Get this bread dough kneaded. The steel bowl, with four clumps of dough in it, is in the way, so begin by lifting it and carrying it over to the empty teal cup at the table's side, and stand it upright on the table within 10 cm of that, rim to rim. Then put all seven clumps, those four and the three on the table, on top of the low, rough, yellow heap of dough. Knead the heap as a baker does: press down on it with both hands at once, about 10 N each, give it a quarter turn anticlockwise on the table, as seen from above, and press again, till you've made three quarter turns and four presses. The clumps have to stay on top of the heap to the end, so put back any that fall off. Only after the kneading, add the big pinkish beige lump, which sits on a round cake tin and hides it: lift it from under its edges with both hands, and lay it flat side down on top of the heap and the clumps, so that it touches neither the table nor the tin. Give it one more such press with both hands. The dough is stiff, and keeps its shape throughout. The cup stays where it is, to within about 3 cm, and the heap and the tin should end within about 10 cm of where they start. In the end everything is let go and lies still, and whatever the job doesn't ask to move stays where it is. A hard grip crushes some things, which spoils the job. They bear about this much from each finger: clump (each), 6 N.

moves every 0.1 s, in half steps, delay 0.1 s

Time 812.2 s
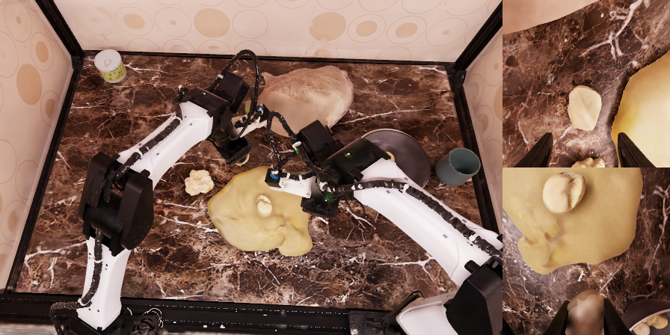C565 R532687316493599512523490597032 L489702355519597514556501417063

R448518476 L517504513505506492500
R449516482502506498500 L517498513505504492500
R443516482502506498500 L517496511505502492500
R430518477 L515496511505502492500
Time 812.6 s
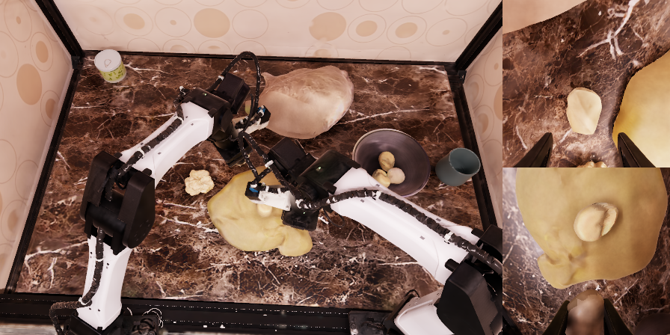C565 R523690311494599510522492597032 L489704355519597513555501416063

R451516481 L515496511505502492500
R471524492504506500500 L515496509503502492500
R482530499504506500500 L513498507504502494500
R482536499 L508498503
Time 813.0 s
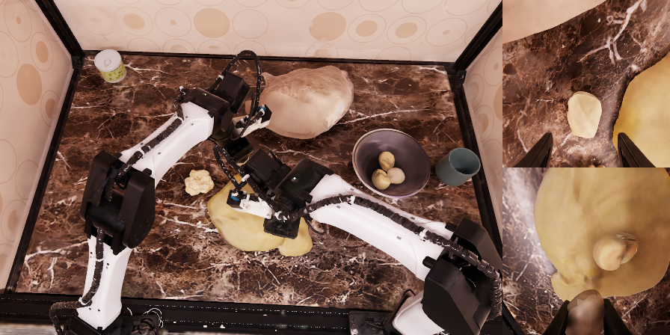C565 R515693308494599510522492597032 L491703356521597515554501416063

R492544497 L504500502
R502544496
R508538497
R506530498
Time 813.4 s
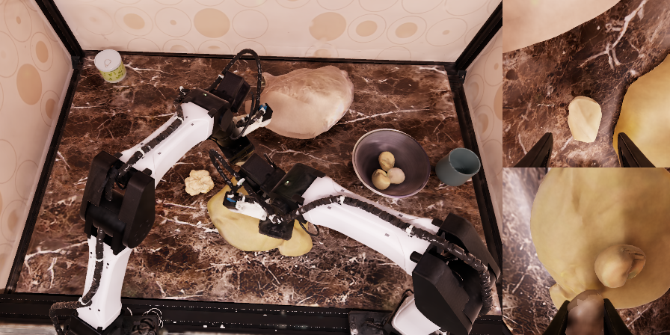C565 R513697308493599510522492597032 L491703357523596516554501416063

R506528500
R508528501
R510532499
R512534499502500494500
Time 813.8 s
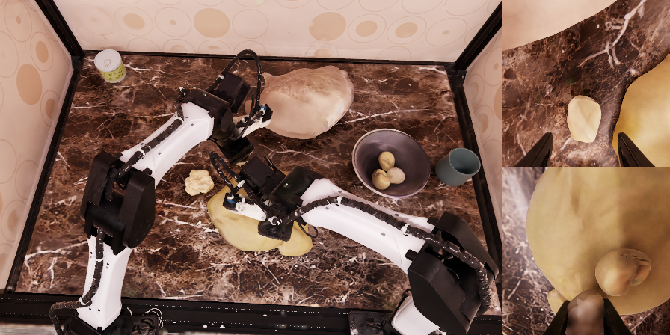C565 R512699309492599511522491597032 L491703357523596515554501416063

R512528499502500494500
R512522499
R510516499
R512514497
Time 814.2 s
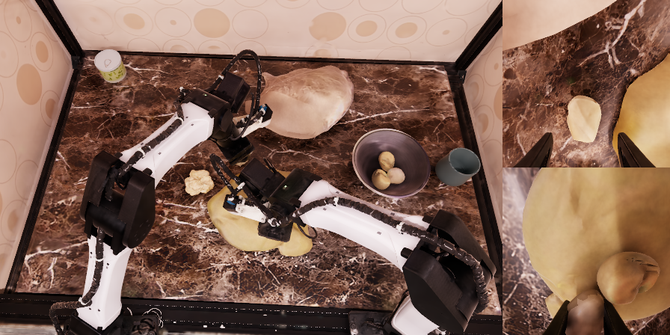C565 R512701309492599511522491597032 L491703357523596515554501416063

R512516495502500494500
R512512497
R508508499
R506504500
